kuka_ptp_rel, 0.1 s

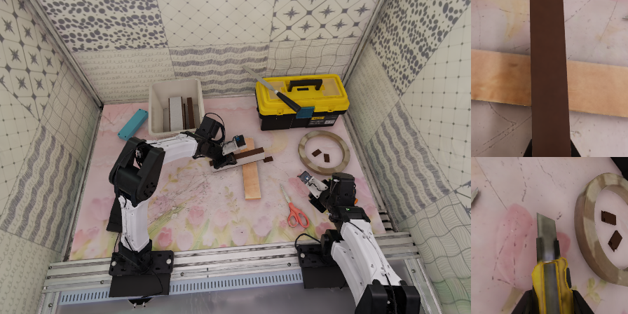R joints -3 37 11 -20 -6 -49, 222 -300 62, 69 7 -73, 55 -70 46, 33. L joints -31 117 74 -19 28 42, 358 -3 54, 12 -63 -77, -98 -18 0, 22. Camera -158 9 920, 52 -2 -85, -4 -100 0

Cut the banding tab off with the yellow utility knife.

R: PTP_REL {A1 -4.57, A2 2.40, A3 0.30, A4 -1.13, A5 -4.83, A6 -1.57}
R: GRIP(0.0)
L: PTP_REL {A1 0.01, A2 -0.08, A3 -0.06, A4 -0.03, A5 0.01, A6 0.01}
L: GRIP(0.0)
